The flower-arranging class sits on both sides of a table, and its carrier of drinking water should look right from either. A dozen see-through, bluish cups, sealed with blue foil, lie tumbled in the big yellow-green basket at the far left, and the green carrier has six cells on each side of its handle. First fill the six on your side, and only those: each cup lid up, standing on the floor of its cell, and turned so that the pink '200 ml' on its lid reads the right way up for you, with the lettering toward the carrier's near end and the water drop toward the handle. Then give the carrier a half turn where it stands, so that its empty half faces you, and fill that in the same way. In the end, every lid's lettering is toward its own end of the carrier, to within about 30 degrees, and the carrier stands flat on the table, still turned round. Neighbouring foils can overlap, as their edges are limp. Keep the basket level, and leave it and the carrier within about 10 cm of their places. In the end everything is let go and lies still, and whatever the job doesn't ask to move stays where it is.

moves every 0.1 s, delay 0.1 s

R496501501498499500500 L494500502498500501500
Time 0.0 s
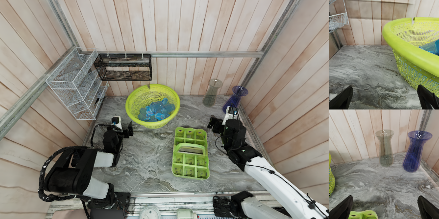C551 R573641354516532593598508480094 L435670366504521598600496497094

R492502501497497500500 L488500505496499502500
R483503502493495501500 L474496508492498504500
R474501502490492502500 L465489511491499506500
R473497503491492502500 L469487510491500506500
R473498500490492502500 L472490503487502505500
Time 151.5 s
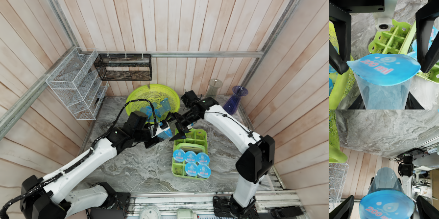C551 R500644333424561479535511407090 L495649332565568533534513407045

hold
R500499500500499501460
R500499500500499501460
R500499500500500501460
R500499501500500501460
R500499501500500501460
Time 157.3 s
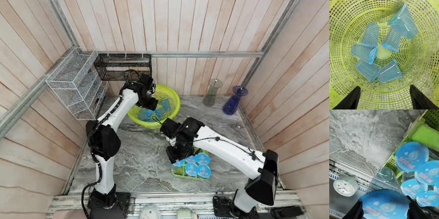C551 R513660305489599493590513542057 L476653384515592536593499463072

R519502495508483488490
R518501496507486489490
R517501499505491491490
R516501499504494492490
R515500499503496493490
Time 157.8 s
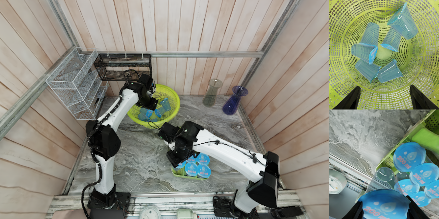C551 R514660304495600497583506556057 L476653384515592536593499463072

R514500499503496493490
R514500499503497493490
R512500498502497494490
R508500499501498496490
R504500499
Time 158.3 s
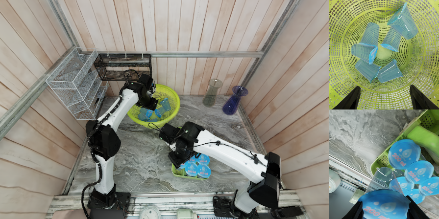C551 R517660303499600499581501559057 L476653384515592536593499463072

hold
hold
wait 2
R499502500
R499504500
R499507501
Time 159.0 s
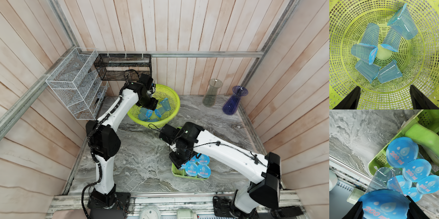C551 R519660303501600500580499559057 L476653384515592537593499463072

R498510502
R496513503
R495514504502500503490
R493513504502500503490
R492511504502500503490
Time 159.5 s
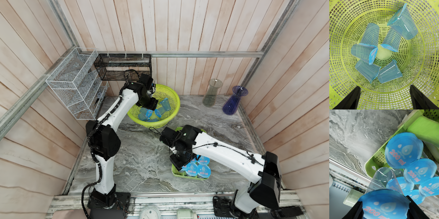C551 R520665302504600498580498560057 L476653384515592537593499463072

R490509503502500503490
R490509502502500503490
R491510502
R493511502
R494513503
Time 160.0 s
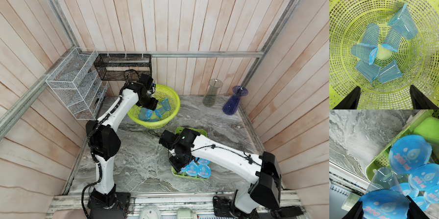C551 R519669302503600499579499561057 L476653384515592537593499463072

R494516504
R494519505
R494521505501501502490
R493518505501501502490
R493520505
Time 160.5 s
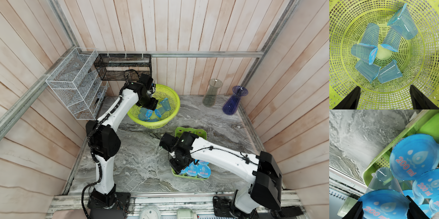C551 R519674301502600499579499561057 L476653384515592537593499463072

R493523505
R493526505
R493528506
R492530506
R492533506
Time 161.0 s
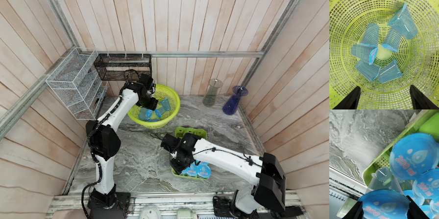C551 R519674301500600500579499561057 L476653384515592537593499463072

R492536506
R492536506
R492536506
R492536506
R492536506
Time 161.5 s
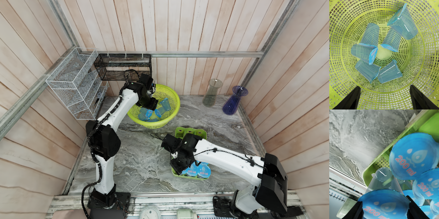C551 R519674301499600501579500561057 L476653384515592537593499463072

R492536506
R492536506
R492536506
R492536506
R492533506
R492530506
R493522506
R493514507
R493504507
R494493507
R495483507
R497474507
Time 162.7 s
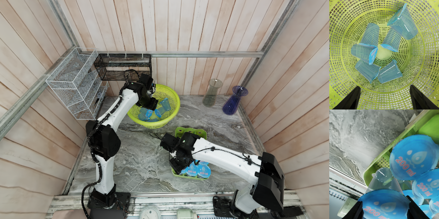C551 R519673302501600500579499561057 L476653384515592537593499463072

R499472506
R502475504
R503482502
R503489502498501498490
R502495503498502498490
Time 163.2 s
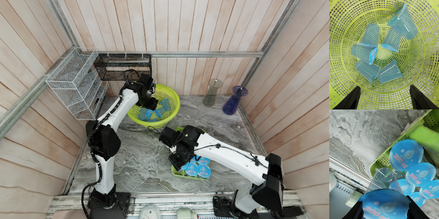C551 R518662303499600501579500561057 L476653384515592537593499463072

R500498504
R498500505
R498501506
R497501506
R497501505
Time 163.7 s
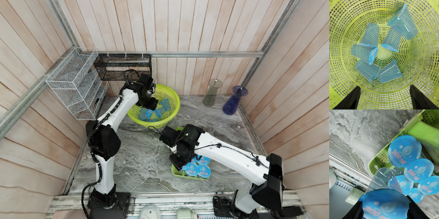C551 R519661302501600500579499561057 L476653384515592537593499463072

R497501503
R499501501
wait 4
R499501500
R498501500
R497504500
R496506500
R496510499
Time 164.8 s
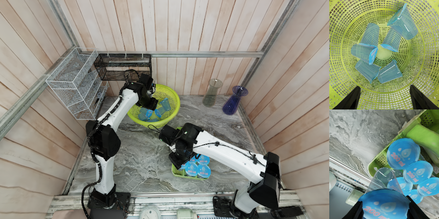C551 R518662303501600500580499560057 L476653384515592537593499463072

R496514499
R497517498
R498519497
R496518496
R495517496
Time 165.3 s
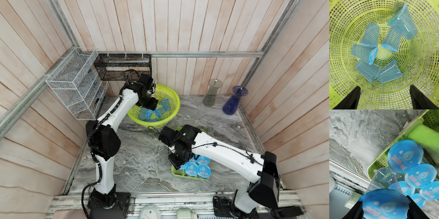C551 R518665304501600500580499560057 L476653384515592537593499463072

R495516496
R495516495
R496519495
R497521495
R498525496
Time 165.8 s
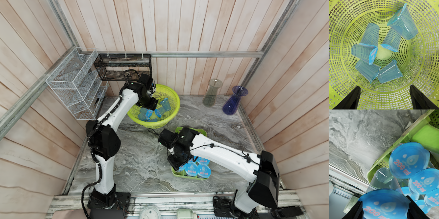C551 R517670304501600500581499559057 L476653384515592537593499463072

R497526496
R497523497
R496521497
R497518497
R497517497
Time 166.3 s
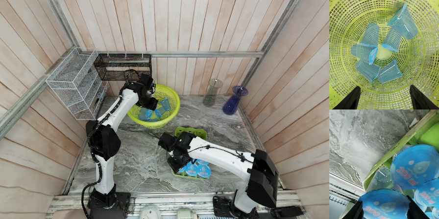C551 R517677303501600500581499559057 L476653384515592537593499463072

R498516496
R498515496
R499515496
R499515495
R500513495
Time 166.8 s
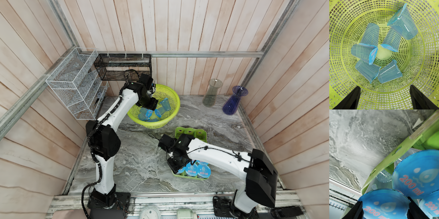C551 R517681303501600500581499559057 L476653384515592537593499463072

R500510496
R499508496
R499507496
R499507496
R499507496
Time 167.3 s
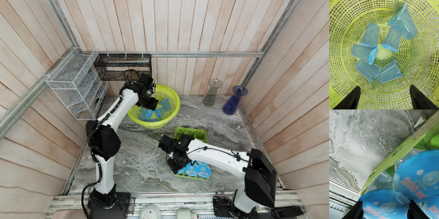C551 R517682303501600500581499559057 L476653384515592537593499463072

R499506497
R499503498
R499502498
R499502498
R500502498
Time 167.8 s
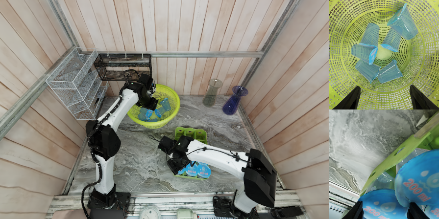C551 R517683303501600500580499559057 L476653384515592537593499463072

R500502499
hold
hold
R500502499500500500514
R500502500500500500512
R500502500500500500510
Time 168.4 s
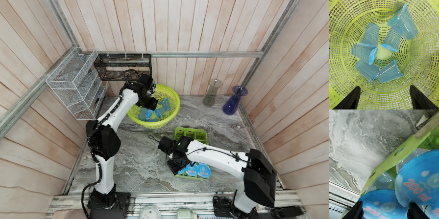C551 R516683302501600500580499560062 L476653384515592537593499463072

hold
R502500501
R502500501
R502495501
R501489501
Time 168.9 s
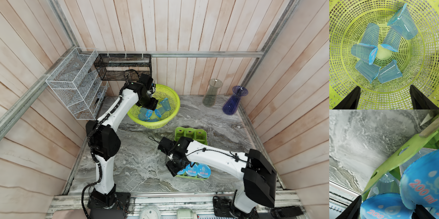C551 R516684302501600500580500560068 L476653384515592537593499463072

R501476500
R500464500
R503455502501505500500
R508453503501509500500
R516459506500515499500
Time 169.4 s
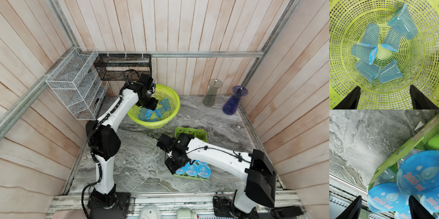C551 R515677303500600500581500558068 L476653384515592537593499463072

R521463510500520499500
R525469515500524499500
R525472516501526499500
R524475516501527500504
R523476517502527500500
